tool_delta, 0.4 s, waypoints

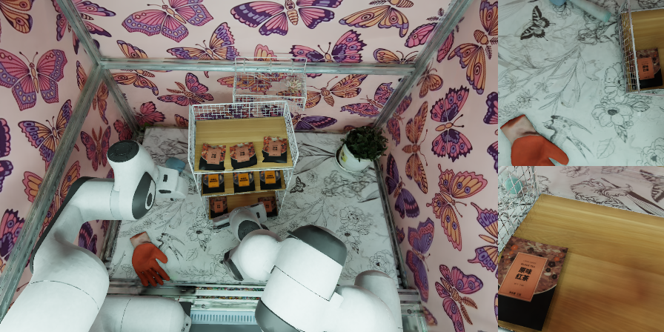R -37 1046 377, -16 84 52, 94 -3 34, 78. L -276 815 343, 0 100 2, 100 0 -3, 78. Camera 1133, 1 87 49, 100 -1 0

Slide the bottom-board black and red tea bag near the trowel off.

R521507565494503498500
